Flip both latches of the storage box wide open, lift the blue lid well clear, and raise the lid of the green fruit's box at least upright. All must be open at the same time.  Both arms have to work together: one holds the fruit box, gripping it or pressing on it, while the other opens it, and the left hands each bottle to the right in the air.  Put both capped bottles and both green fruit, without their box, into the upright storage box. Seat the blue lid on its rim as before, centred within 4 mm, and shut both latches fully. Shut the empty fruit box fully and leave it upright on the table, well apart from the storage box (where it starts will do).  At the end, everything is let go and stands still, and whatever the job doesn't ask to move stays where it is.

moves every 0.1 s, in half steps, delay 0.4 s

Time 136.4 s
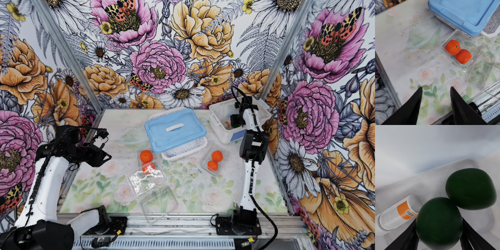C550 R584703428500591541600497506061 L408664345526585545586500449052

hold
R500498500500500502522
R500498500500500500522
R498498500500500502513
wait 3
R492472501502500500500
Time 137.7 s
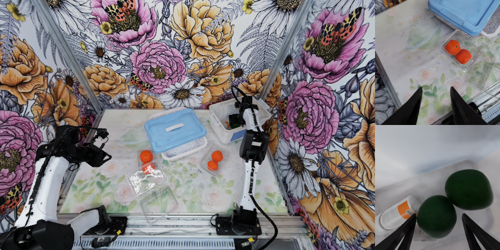C550 R584702428500591541600497506082 L408664345526585545586500449052

R499300472538500494500
R503318472538500496500
R525384431526488501512
R543446385513474509512
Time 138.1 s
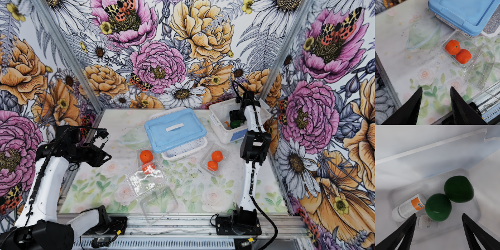C550 R583688428501588547600496507082 L408664345526585545586500449052

R563498351509464513507
R569508350517458512500
R546530379529452511500
R523546405537448510500
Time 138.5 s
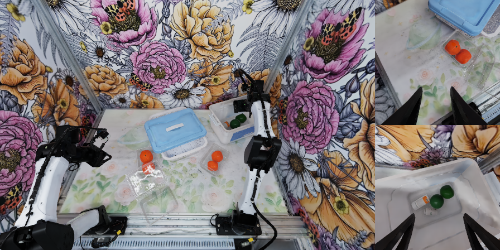C550 R583663420500579561599493508090 L408664345526585545586500449052

R496558460537454508500
R480562500533464505500
R468560539528474499500
R467574556522482498500
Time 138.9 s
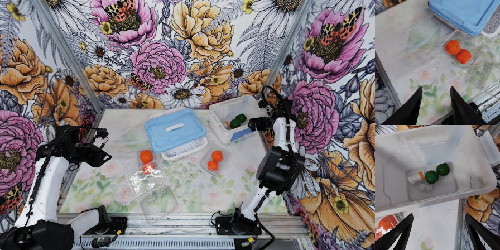C550 R598669394487578561598502519093 L408664345526585545586500449052

R470570557514488501500
R471558551510492501500
R476530545508496503500
R478512542506498503500
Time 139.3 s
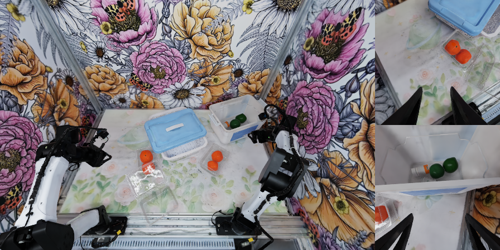C550 R598682392476570567594500534093 L408664345526585545586500449052

R480508536
R481506534
R485502532
R485502532
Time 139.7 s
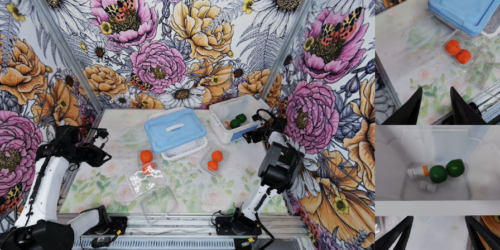C550 R594689399474568569593499537093 L408664345526585545586500449052

R485502532
R483502532
R486502523
R488502517
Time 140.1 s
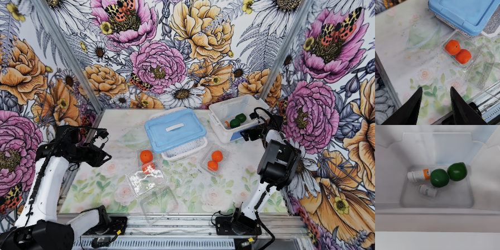C550 R593690403473567569593500537093 L408664345526585545586500449052

R491502513
R491502511
R491502511
R491502511
